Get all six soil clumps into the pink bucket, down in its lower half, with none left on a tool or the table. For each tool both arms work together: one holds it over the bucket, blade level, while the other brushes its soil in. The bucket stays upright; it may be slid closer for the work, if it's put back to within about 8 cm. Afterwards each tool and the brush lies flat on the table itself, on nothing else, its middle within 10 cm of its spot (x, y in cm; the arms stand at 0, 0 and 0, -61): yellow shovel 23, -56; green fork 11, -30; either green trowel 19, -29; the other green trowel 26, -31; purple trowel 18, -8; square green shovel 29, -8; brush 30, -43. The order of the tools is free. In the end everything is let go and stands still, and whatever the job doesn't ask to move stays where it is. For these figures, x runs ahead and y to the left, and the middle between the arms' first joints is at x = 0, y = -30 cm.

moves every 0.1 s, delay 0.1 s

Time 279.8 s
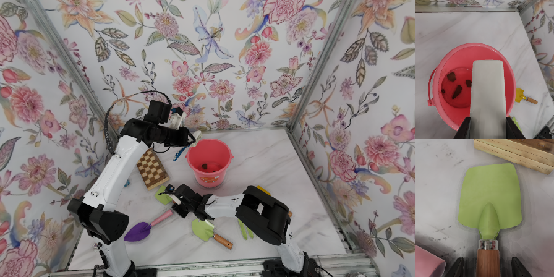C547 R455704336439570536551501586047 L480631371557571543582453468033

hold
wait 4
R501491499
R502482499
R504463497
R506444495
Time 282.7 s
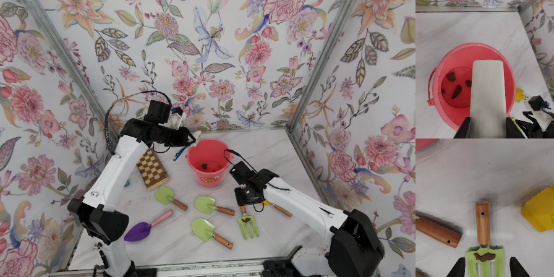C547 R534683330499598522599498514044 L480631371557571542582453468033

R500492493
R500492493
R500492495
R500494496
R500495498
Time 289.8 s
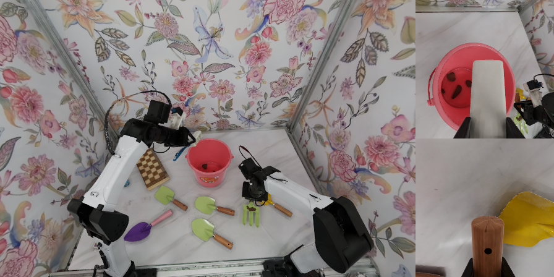C547 R545693338504598518597501475023 L480631370557570542582453468033

R523483523502530498490
R523483524502530498490
R523484524502529498490
R523485524502530498490
R523486524502530497490
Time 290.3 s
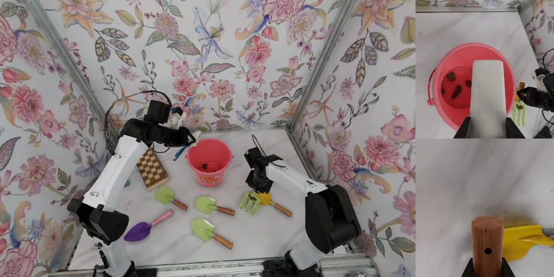C547 R553692348510599514582500443023 L480631370557570542582453468033

R522487523502530497490
R522488524502530497490
R523489523501530497490
R523490523501530497490
R523491523501530497490
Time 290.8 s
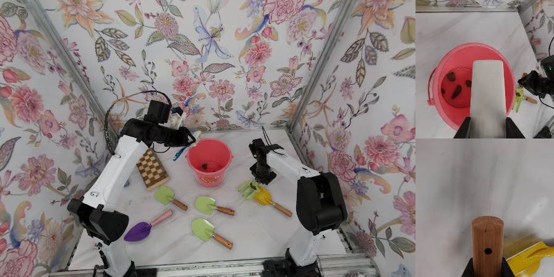C547 R560692358514599510557500418023 L480631370557570542582453468033

R522492522501530497490
R522493521500530496490
R521495521500530496490
R521496520499530496490
R520498519499530496490
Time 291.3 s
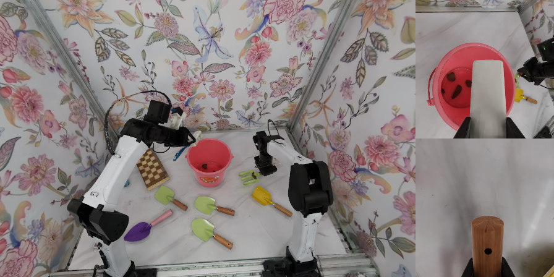C547 R566694369517599505525500403023 L480631370557570542582453468033

R520500518499531496490
R517503514499528496490
R515504510499524496490
R511500504498517496490
R508499501499512496490
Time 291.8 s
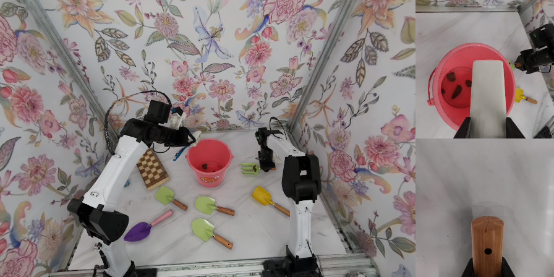C547 R571700378517598498494500400023 L480631370557570542582453468033

R507498500499508496490
R506499499499506497490
R506501500499505497490
R506499501500504497490
R505499501500503497490
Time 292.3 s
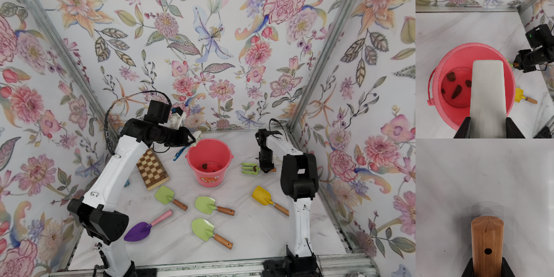C547 R572703378517598496486498401023 L480631370557570542582453468033

R504500501500502497490
R504502500500502497490
R504502498499502497490
R504500497499502497508
R504498497499502497500
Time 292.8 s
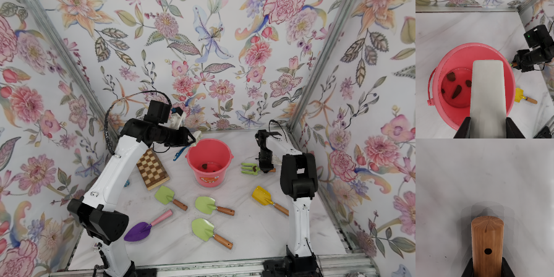C547 R572705379517598497485499401023 L480631370557570542582453468033

R504497497499502497500
R504497497499502497500
R504496497499502497500
R504497497499501497520
R504497497499501497520
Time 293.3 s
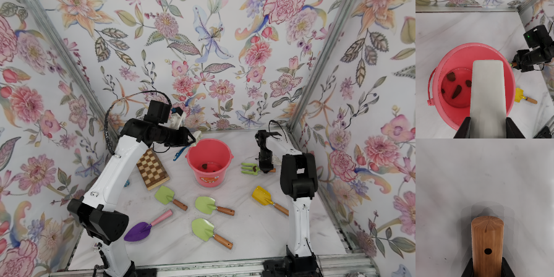C547 R572705379518598497484500401026 L480631370557570542582453468033

R502497497499500498512
R501497497
R500498498
R500498499
R499498500
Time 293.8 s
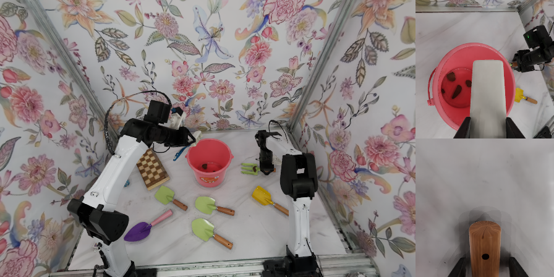C547 R573705378520598496483499401042 L480631370557570542582453468033

R499498501
R499498501
R499498502
R500498502
R500498502
R500498502
R499498502
R499498502
R500498502
R500498501
hold
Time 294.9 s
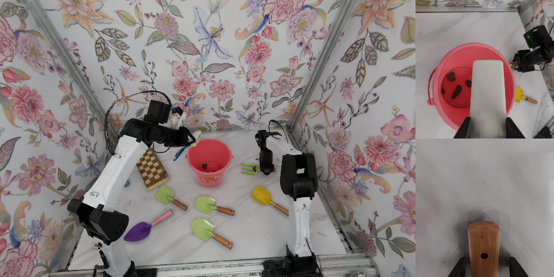C547 R573705378520598496483499401042 L480631370557570542582453468033

hold
R499490500
R499481500
R499462500500499500500
R498447499500498500500
R499449497499488498500
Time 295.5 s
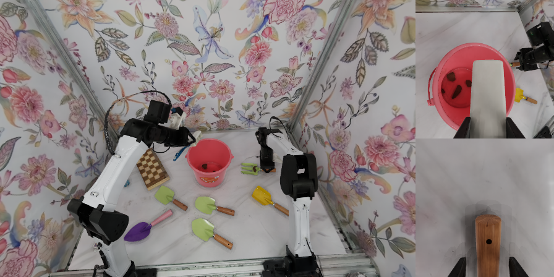C547 R573699380520598497483500401042 L480631370557570542582453468033

R501459493498479496500
R503473489497468493500
R502481492498461492500
R502487496500457491500
R503490503503455491500
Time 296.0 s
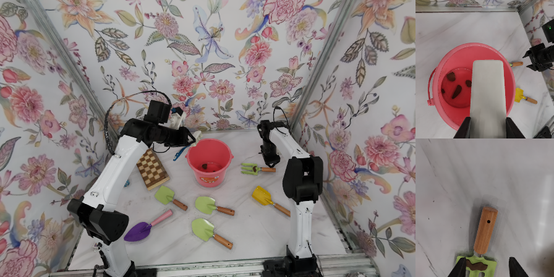C547 R574687377524597501512498401042 L480631370557570542582453468033

R503492508505454491500
R503492511507454492500
R502492514509453492500
R501492516510453493500
R502492517512453494500
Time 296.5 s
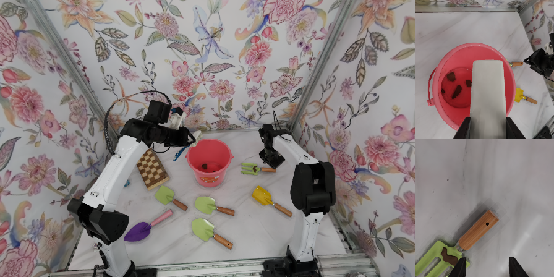C547 R575686375527595515561495421042 L480631370557570542582453468033

R500492518513453495500
R500493518513453497500
R498492519514453498500
R496492519515452499500
R494492518515452500500
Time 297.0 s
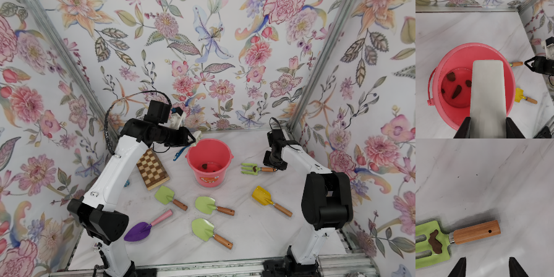C547 R577687375517593533593496463042 L480631370557570542582453468033

R493491518516451502500
R492490517516451503500
R490490515516450504500
R488490513516450504500
R486491511516449505500
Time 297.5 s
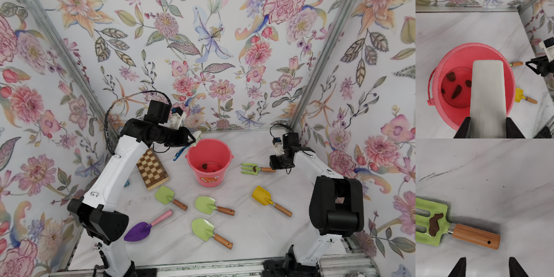C547 R579687377494590544599500514042 L480631370557570542582453468033

R486493510515449506500
R486495509514449508500
R486497508512449509500
R485499503510449510500
R484499499509449511500
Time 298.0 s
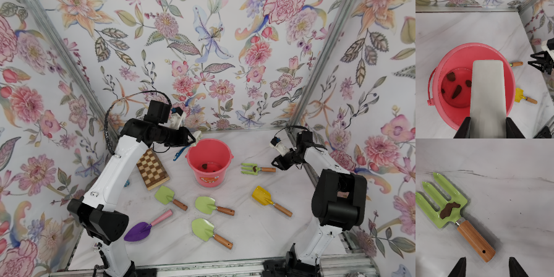C547 R580685379465584542577500564042 L480631370557570542582453468033

R484500495508450513500
R484500491506451514500
R484501488504459514500
R483500485502466514500
R483499484500478513500
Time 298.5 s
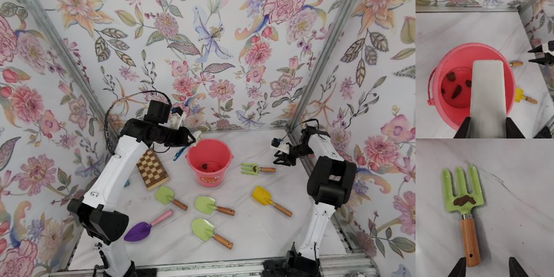C547 R580686382442579521531498595042 L480631370557570542582453468033

R485497487499487511500
R487498490499494510500
R490499495499498509500
R491500499500499509500
R492500500500500508500
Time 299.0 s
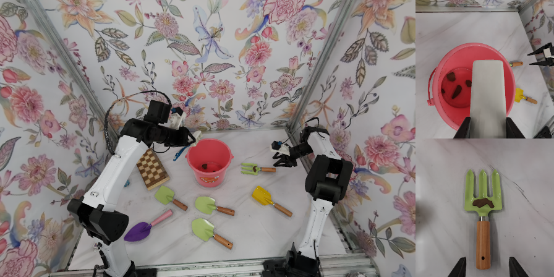C547 R578685379437577511516500599042 L480631370557570542582453468033

R493501500500500507500
R496501500500501505500
R497501500499501504500
hold
R499502499
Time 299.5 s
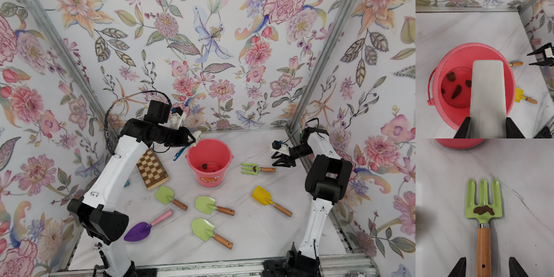C547 R576685379432572511516500599042 L480631370557570542582453468033

hold
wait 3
R499508500
R497517499
R493529500500500498494
R491533503501501498494
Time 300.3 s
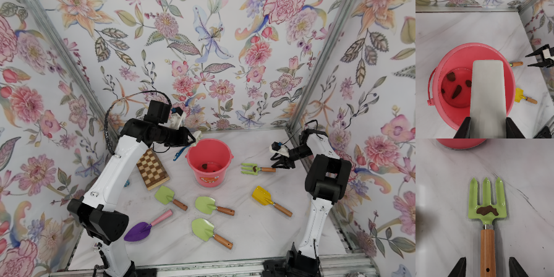C547 R576688377431572509517504599041 L480631370557570542582453468033

R494527507503501497500
R494522511505500497500
R494519512505500497500
R494519509504500497500
R494518507502500498500
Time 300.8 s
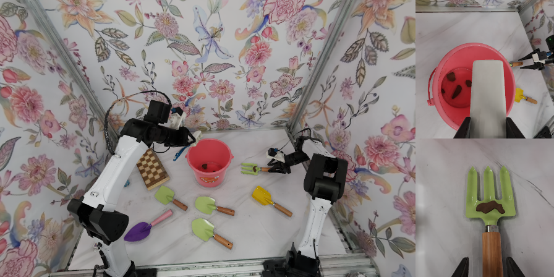C547 R574697377431572510518504598037 L480631370557570542582453468033

R495516507
R496513507
R495513505
R495512504
R494513504
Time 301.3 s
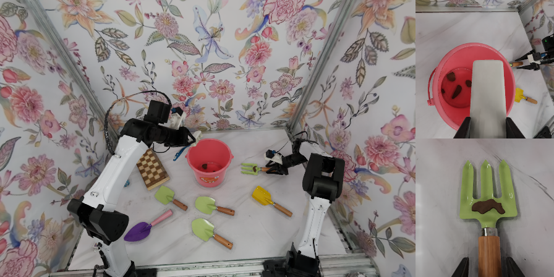C547 R572702378432572510518503598037 L480631370557570542582453468033

R495512504
R496510504502500498491
R497507504502500498491
R497505504502500498495
R497503504
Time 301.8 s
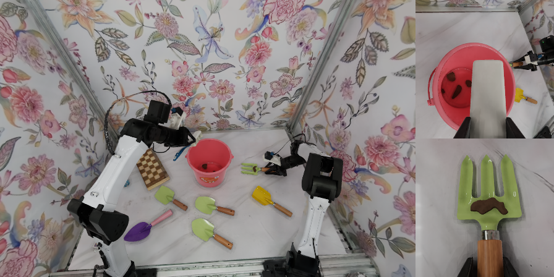C547 R572704378432572511518503598028 L480631370557570542582453468033

R497502503
R498502503
R499502502501499498493
R500502501501499498493
R501502500
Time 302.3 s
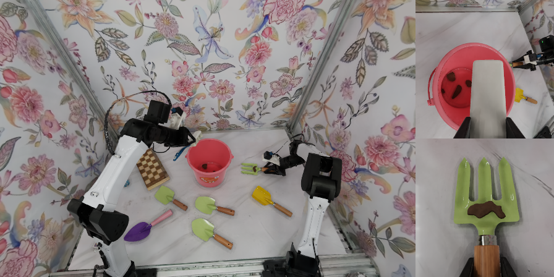C547 R571705379431572512518502598024 L480631370557570543582453468033

R503502500
R503502500
R503502500
R502502500500500498478
R502501500500500498478
R503502500500500498478
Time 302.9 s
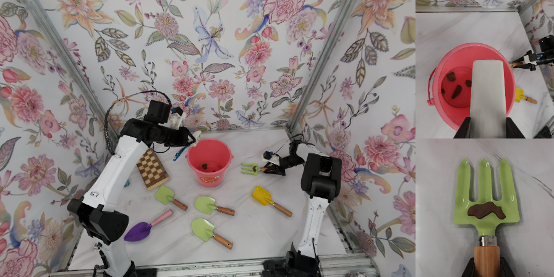C547 R570705379431572512518502598023 L480631370557570543582453468033

R502501500
R502501500
R502501500
R502501500
R502501500
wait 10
R501496500
R501491500
R501477500
R502463499
R501443495499503500490
R498425491500505503490
R492410485500508508490
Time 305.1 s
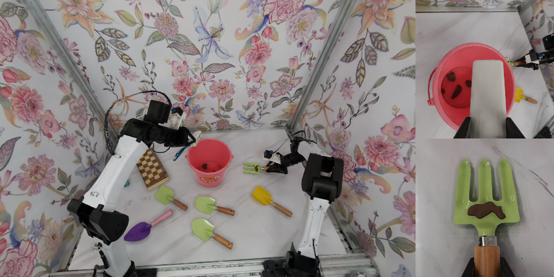C547 R573701378438578511518501598023 L480631370557570543582453468033

R488401483500511511490
R483400479500512513490
R481404476498513514490
R474409474498514515490
R468412473498515516490
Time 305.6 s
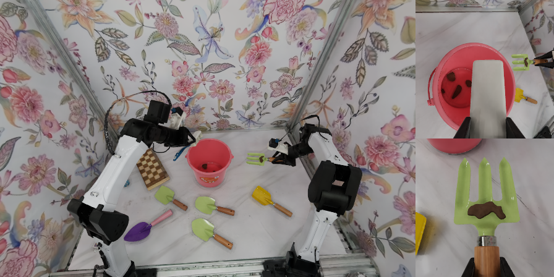C547 R573673374443580519528497596023 L480631370557570543582453468033

R456420473498515516490
R446428473498515516490
R432444473497514516490 L506502496499502499490
R426457475497514516490 L512503492499503498490
R425470480498514515490 L527506481497507496490
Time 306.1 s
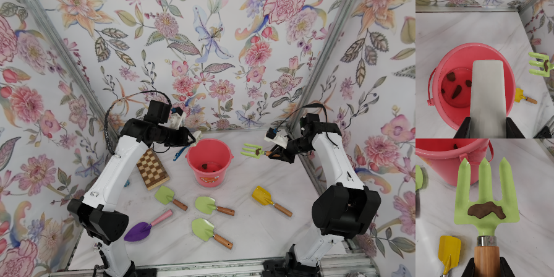C547 R560652364445578529545499589023 L480631370557571542582453468033

R426478486500515515490 L540506471496510494490
R428487491501514514490 L551503464496513491490
R430492494502514514490 L553501462497514490490
R439494498503512513490 L548502467497513490490
R447494500503511513490 L544503470497511490490
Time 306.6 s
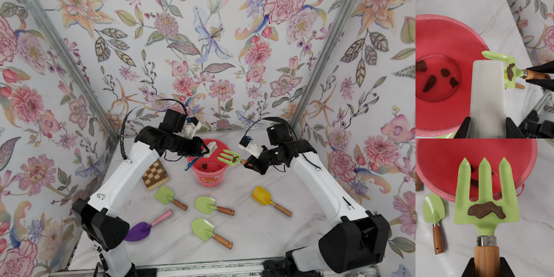C547 R533654354448578534557503582023 L496637359565570528575446461033

R462488504504508513490 L530505481498508492490
R471484504505506513490 L518506489500504494490
R479478503505502512490 L509500497501502495490
R484476501504500511490 L505494499502501496490
R485475499504497511490 L505490499503501496490
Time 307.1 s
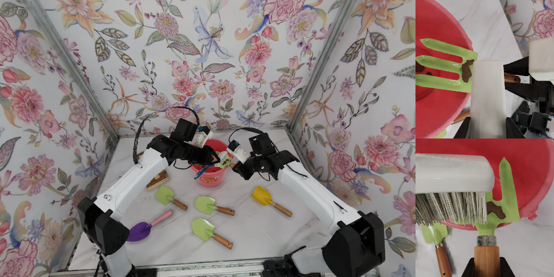C547 R524659355452578541567503574023 L505642353571568520569441458033

R485476497503496511490 L504491498502501497490
R485476496503495511490 L503492497502501497490
R485476495503494511490 L503494497
R485478495503494510490 L503495497
R486482495502494509490 L502497498
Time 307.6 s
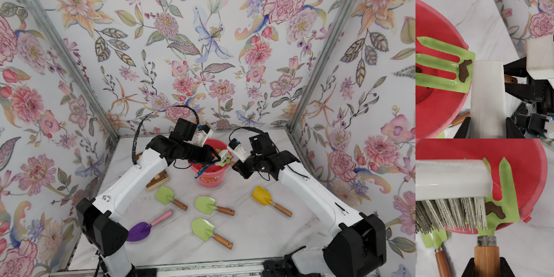C547 R524657355451576543568503573023 L505640353572565522567440457033

R487487496501494507490
R490491497500495506490
R492494498500496504490
R496497498499498502490
hold
